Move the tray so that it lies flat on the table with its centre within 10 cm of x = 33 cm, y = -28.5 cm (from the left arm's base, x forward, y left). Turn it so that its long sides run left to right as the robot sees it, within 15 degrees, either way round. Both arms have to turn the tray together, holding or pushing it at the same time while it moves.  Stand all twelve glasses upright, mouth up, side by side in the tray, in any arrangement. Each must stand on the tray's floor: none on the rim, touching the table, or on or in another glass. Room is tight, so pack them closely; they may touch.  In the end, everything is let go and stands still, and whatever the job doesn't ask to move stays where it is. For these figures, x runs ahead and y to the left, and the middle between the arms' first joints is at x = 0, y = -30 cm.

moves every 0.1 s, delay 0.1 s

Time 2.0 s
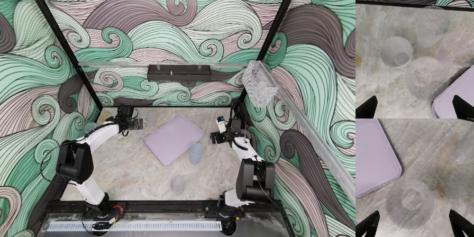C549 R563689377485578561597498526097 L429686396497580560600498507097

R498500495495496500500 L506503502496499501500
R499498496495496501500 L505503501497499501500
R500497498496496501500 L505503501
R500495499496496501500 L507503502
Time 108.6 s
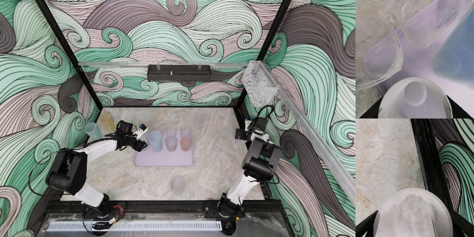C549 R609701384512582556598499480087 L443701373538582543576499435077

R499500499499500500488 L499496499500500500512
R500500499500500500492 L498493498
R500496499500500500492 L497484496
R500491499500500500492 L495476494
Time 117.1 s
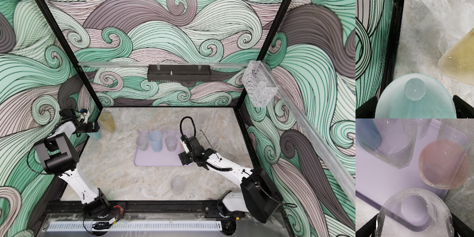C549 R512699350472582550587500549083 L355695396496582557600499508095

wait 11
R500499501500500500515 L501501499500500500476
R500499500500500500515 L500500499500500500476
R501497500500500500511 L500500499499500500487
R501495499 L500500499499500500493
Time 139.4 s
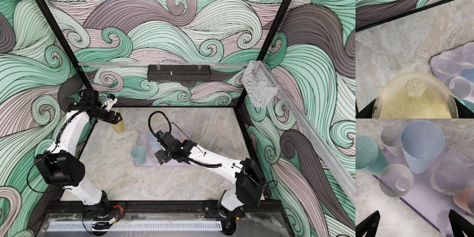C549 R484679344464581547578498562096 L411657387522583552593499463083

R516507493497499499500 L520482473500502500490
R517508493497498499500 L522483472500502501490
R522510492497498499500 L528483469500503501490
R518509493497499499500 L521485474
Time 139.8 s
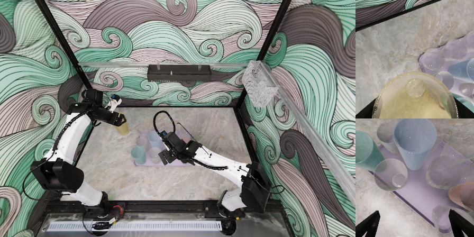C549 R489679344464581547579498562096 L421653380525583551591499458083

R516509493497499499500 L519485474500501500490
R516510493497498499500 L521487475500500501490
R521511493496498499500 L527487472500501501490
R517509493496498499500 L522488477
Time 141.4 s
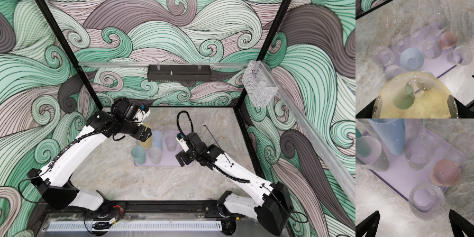C549 R510679342466581548579497561096 L461647353532584545584498445083

R514511491496497500500 L523497497503494500490
R515512492496497500500 L526499499503493500490
R518513491496498499500 L534500496504494499490
R513513491496497499500 L527499498504495499490
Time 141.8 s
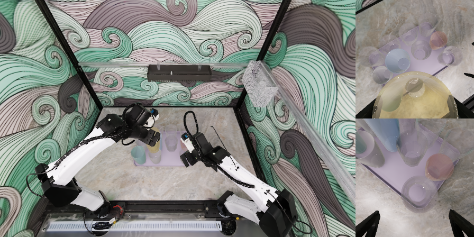C549 R515679341466580549580497560096 L471649349530585544584498445083

R512512491495497500500 L524502501504494498490
R514513491495497500500 L526505503505494498490
R518513490495497500500 L532509502505495498490
R512513490495497500500 L526507502505496498490
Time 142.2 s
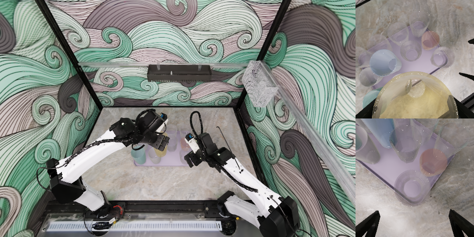C549 R521680341466580549580497560096 L481653346530585544584499446083

R511512490495496500500 L519516507504495498490
R512513489495496500500 L513525511504495498490
R516514489495497500500 L513534511504495499490
R511513489495497501500 L511525511504496499490
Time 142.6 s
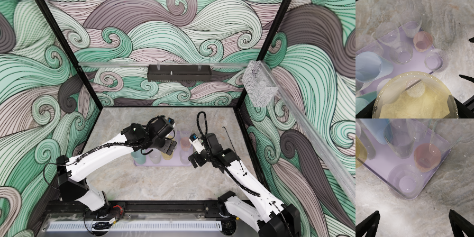C549 R526680340467581549580496560096 L486662345529585544585498447083

R508512490495496501500 L510520512505497498490
R507512490495496501500 L507516513505497498490
R507512491495496501500 L504517513505497498490
R506512490495497501500 L503515512505497499490
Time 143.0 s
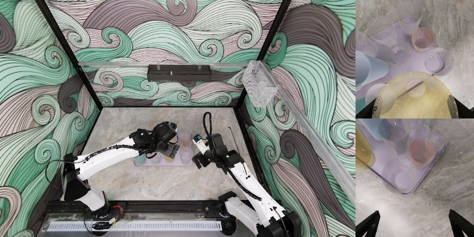C549 R530680339467581549580496560096 L488670346529585545585498448083

R503512490495496501500 L502513512505498499490
R501512491495497502500 L501507512504498499490
R500512491495497502500 L501506511504498499490
R500512492494497502500 L501505510504498500490
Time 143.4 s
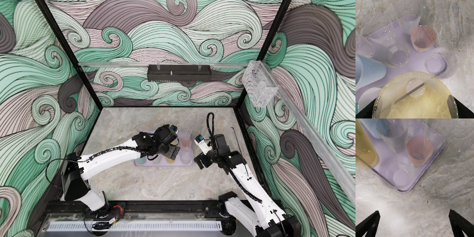C549 R531680339467581549579495561096 L490673347531584546585497448083

R500512492495497502500 L500508509503498500490
R501511492495498502500 L499510509503498501490
R500511492495498502500 L498510508503498501490
R500511492495498502500 L498508508503498501490
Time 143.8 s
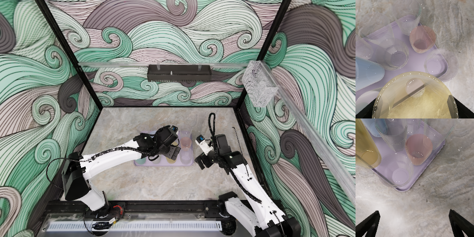C549 R533681339467581549579495561096 L490676347531583546585497448083

R499511492495498502500 L498504508503498501490
R498511492495498502500 L498501508503498500490
R497511492495498502500 L498501508503498501490
R497511493495498502500 L497501508503498501490
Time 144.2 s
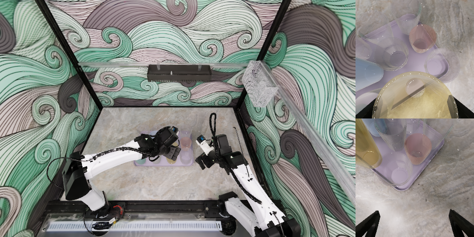C549 R533681339467581549579495561096 L491677348531583546585497448083

R497511493494498502500 L497501507503498501490
R497509494495498502500 L496501506502498501490
R498506496497499501500 L497500505
R498504498 L498500504
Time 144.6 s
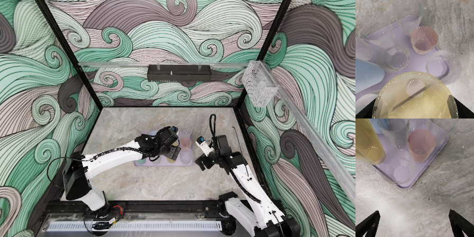C549 R533683337465582545578499563096 L490677349530583548586498449083

R499502499 L499500502
hold
hold
hold
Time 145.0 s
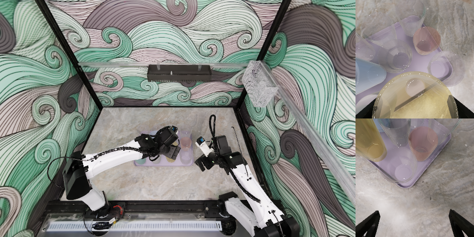C549 R532683337465582545578499563096 L490677349529582548586499449083

L500504502
L499510503
L499515503
L500518502
L502515501
L503512502
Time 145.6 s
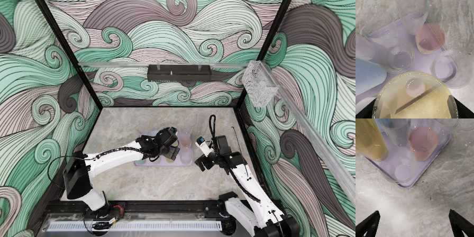C549 R532683337465582545578499563096 L489682350528583548586500450083

L502510501
L502506501
L502507500
L502508500
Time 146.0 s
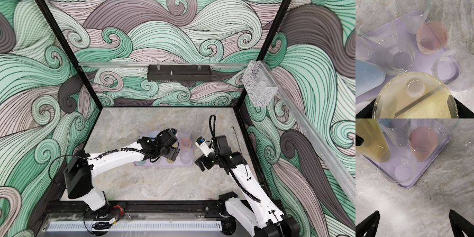C549 R532683337465582545578499563096 L489684351529582549586500450083

L501510499
L501509499
L501505499
L502502499
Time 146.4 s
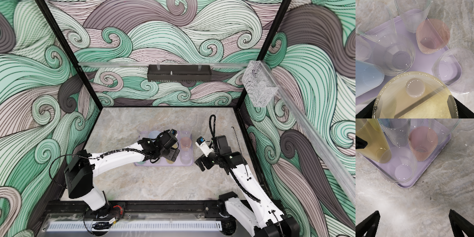C549 R532683337465582545578499562096 L489686351529582549586500450083

L501502499
L501502498
L501502498
L501502498
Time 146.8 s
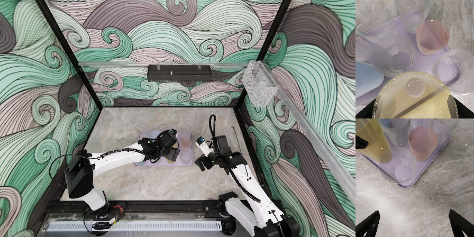C549 R533683337465582545578499562096 L489687351529582549586499450083

L501502498
L501502498
L501501498
hold
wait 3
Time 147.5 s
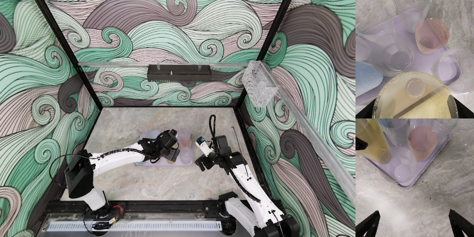C549 R533683337465582545578499562096 L489687351529582548586499449083

hold
L500500500500500500515
L500500500501500500515
L499496499500500500511
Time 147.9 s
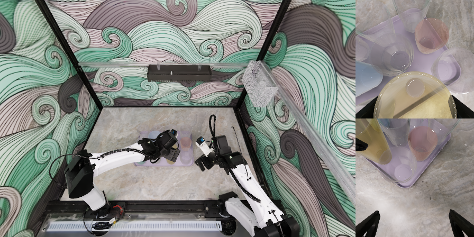C549 R533683337465582545578499562096 L489687351530582548586499449096

L498492497
L496483494
L494474492
L487464487
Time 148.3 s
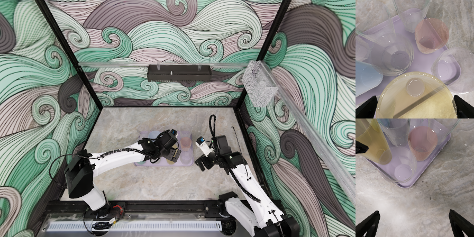C549 R533683337465582545578499562096 L489686351529583548586499449096

L480458481
L469464474
L463474471
L460488471
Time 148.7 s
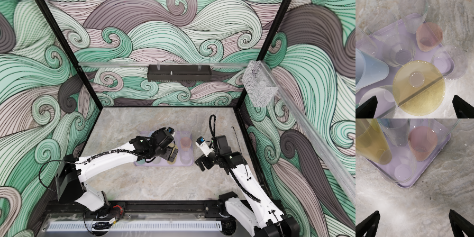C549 R533683337465582545578499562096 L483674346532581549586497448096

L457504471498498503500
L457510473498498503500
L457512473499498503500
L458510474
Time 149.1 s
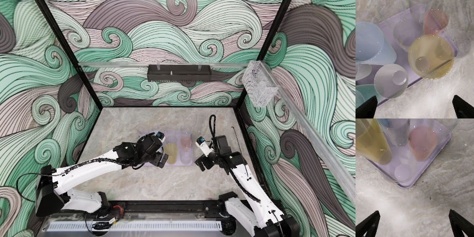C549 R533683337465582545578499562096 L471677337530582548586498449096

L458510476
L460512477
L470509484
L475509486
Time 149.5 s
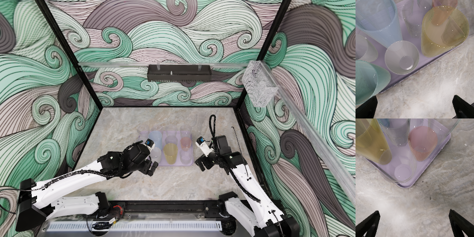C549 R533683337465582545578499562096 L460679330531581549586498449096

L477509488
L475510487
L477508488
L481506490
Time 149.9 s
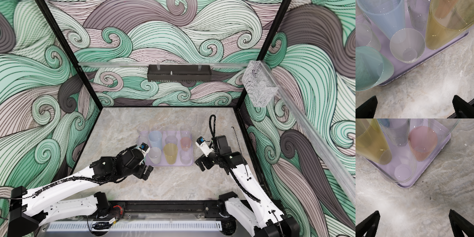C549 R533683337465582545578499562096 L455681327532581549586497449096

L485506493499499503500
L486506493498499503500
L486507493499499503500
L484507493499499503500
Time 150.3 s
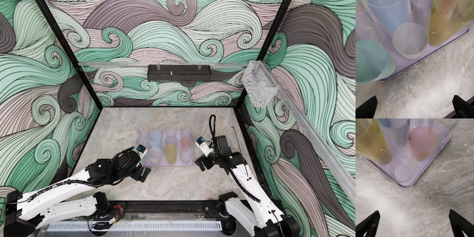C549 R533683337465582545578499562096 L453682326532581549586498449096

L484507493
L485506493
L487506494499499503500
L489506495498499503500
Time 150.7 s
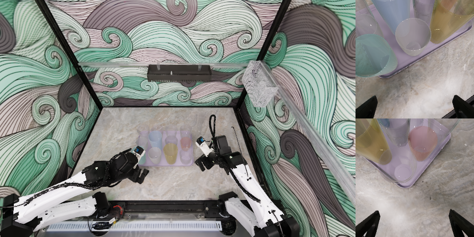C549 R533683337465582545578499562096 L450683324532581549586498449096

L491505497499499503500
L492505497
L493505497
L493504497
